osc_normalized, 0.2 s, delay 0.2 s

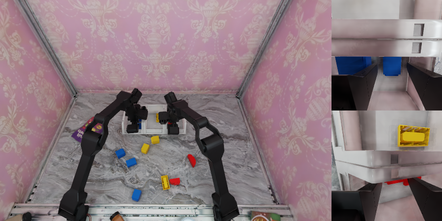R 477 -95 34, 32 14 -94, 95 2 32, 46. L 458 106 23, 0 -13 -99, -100 -2 1, 52. Camera -121 -64 880, 63 0 -78, 1 -100 0

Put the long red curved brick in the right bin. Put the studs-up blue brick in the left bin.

[-0.123, -0.045, 0.145, 0.025, 0.039, -0.127, -0.09, -0.111, 0.008, 0.161, 0.000, -0.006, 0.031, -0.20]
